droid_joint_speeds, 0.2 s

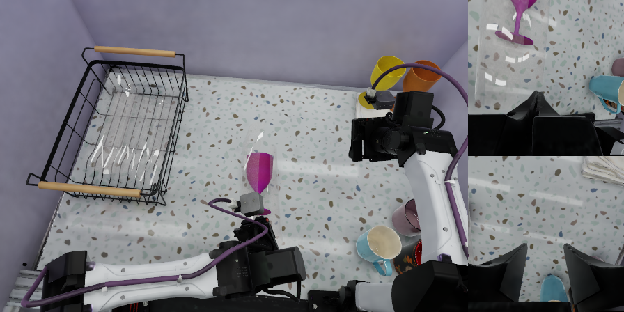R joints -9 87 80 -51 -8 -12, 359 -337 182, 54 6 -84, 10 -99 0, 56. L joints -81 100 80 -44 -39 -88, 145 -96 144, 68 -24 -70, 12 -90 42, 0. Camera 5 -14 867, 44 1 -90, 1 -100 0

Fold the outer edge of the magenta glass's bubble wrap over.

[0.00, 0.00, 0.00, 0.00, 0.00, 0.00, 0.35, 0.29, 0.37, 0.54, -0.38, 0.11, 0.31, 1.00]
